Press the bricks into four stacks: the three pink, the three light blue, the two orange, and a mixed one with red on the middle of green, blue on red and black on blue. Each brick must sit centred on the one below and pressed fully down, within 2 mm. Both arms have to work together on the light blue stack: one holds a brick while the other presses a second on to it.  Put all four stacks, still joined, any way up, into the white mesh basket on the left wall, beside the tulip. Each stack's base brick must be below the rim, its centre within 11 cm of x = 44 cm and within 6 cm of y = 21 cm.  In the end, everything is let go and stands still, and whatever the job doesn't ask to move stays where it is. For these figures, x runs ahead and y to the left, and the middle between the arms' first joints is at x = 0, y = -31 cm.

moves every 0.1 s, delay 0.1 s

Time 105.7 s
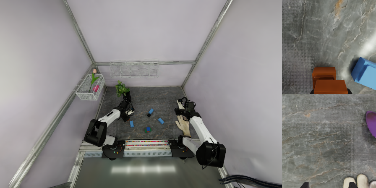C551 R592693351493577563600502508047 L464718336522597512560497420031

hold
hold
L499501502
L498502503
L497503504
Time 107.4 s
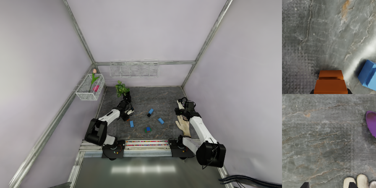C551 R592693351493577563600502508047 L463719338523596514560498420031

L500505498
L500503499
hold
hold
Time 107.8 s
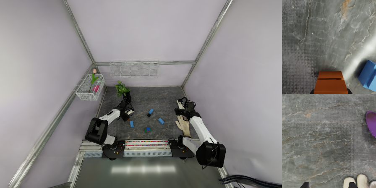C551 R592693351493577563600502508047 L463720338522597513560497420031

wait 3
L500499499500499501490
L500497498
L502495497500498500490
L504492497
L504492496
L503492497
L500493498
L498494500
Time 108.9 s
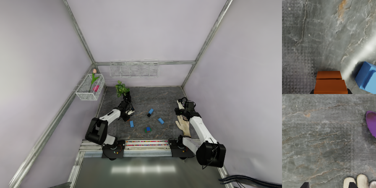C551 R592693351493577563600502508047 L464720338522597512560496420031

L496495500
L495496500
L496497500
L496497500
L495498500
L496499500
L496499500
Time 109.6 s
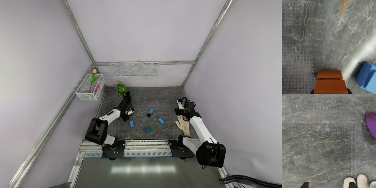C551 R592693351493577563600502508047 L463720338522597512560496420031

L497499500
L497500500
L497501500
L497501500
L497501500
L497501500
L497501500
L497501500
L497500500
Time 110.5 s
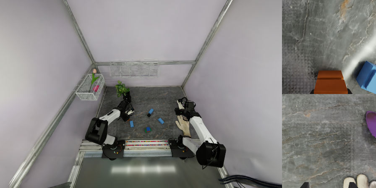C551 R592693351493577563600502508047 L463721338523596512561496421031

L497500500
L497499500
L498499500
L498499500
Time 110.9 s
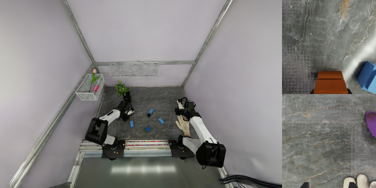C551 R592693351493577563600502508047 L463721338523596513561496421031

hold
hold
hold
hold
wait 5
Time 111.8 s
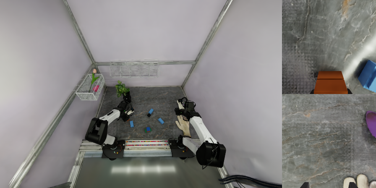C551 R592693351493577563600502508047 L462721338522597513561497421031

L501500499499500500490
L500501498
L499504495498500501490
L498506494497500502490
L498507493497500502490
L498509492496500502490
L498511490495500502490
L497512489494500502490
L497514487494500502490
L496516485493500503490
L496515486493500503490
L496514487493500503490
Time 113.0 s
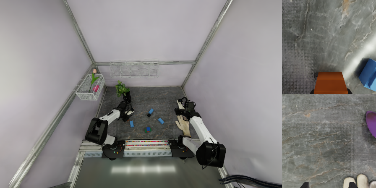C551 R592693351493577563600502508047 L462722337521597513561497421031

L496514487493500503490
L496514487493500503490
L496514487493500503490
L496514487493500503490
L496513487493500502490
L496513487493500502490
L497513487493500502490
L497513487493500503490
L496513487493500503490
L496513487493500502490
L496513487493500503490
L500505495497501501490
L504497504501501499490
L503486504501500498490
L503475504502499498490
L498457506505494495490
L495440512510488491490
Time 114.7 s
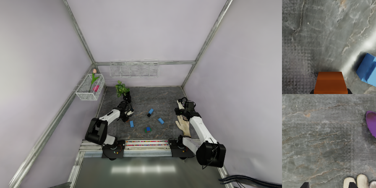C551 R592693351493577563600502508047 L461720335520598510561496421031

L488428515513483488490
L485426514513481486490
L482429511512481486490
L482430510512481486490
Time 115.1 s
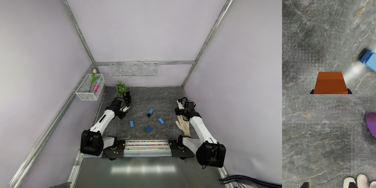C551 R592693351493577563600502508047 L454701340523594526574501433031

L482430510513482486490
L482428511514482486490
L482427511516482487490
L482426511517483488490
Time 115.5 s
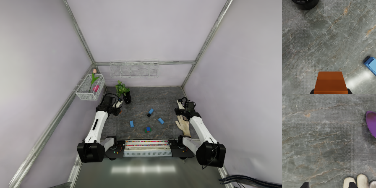C551 R592693351493577563600502508047 L444680343523587544588500453031

L482426511518483489490
L481425512518483490490
L480424512519483491490
L479424512520483492490
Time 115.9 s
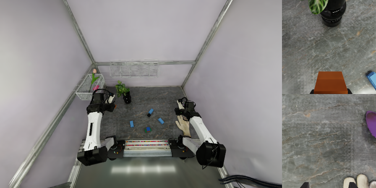C551 R592693351493577563600502508047 L437663345518579558595500470031

L478425512520482493490
L478426513519482494490
L477426514520482495490
L474425513520481497490
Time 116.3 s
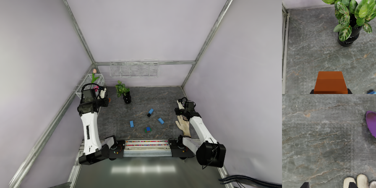C551 R592693351493577563600502508047 L428643348508569572599500489031

L472426512520481499490
L471426511520481500490
L475435510517485500490
L479444508514489500490
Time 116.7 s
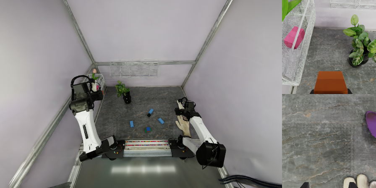C551 R592693351493577563600502508047 L419622352492555583600500510031

L487462505510493500490
L494475503508497500490
L500484501506499500490
L501483501507499500490
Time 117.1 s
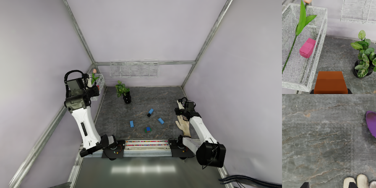C551 R592693351493577563600502508047 L415616353488553584599499515031

L501481502507500500490
L501480503508500501490
L501482503507500501490
L500487503506500501490
